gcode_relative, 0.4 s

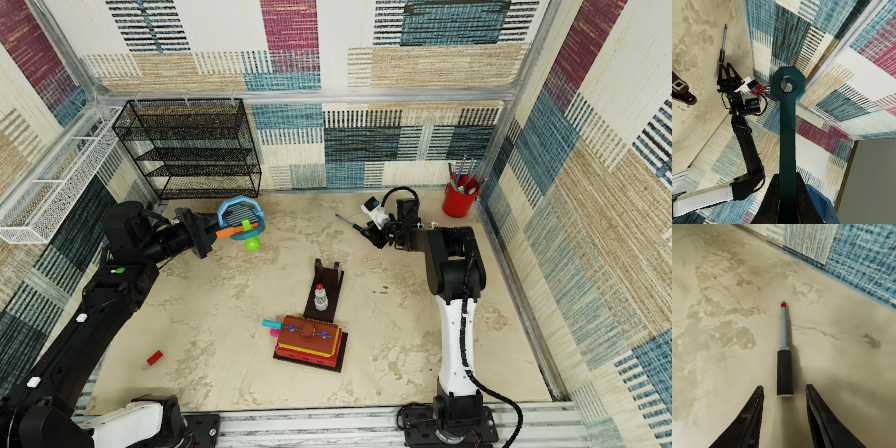R 549 -169 33, 56 62 -55, 73 -68 -1, 36. L 350 162 338, 62 -77 -16, 46 19 87, 10. Camera -122 -65 881, 63 0 -77, -3 -100 -2

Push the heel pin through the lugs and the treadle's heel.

T1 G91 G1 X9.3 Y10.3 Z-9.4 A-0.1 B-0.6 C0.4 S36.7
T2 G91 G1 X0.0 Y0.0 Z0.0 A0.0 B0.0 C0.0 S0.0
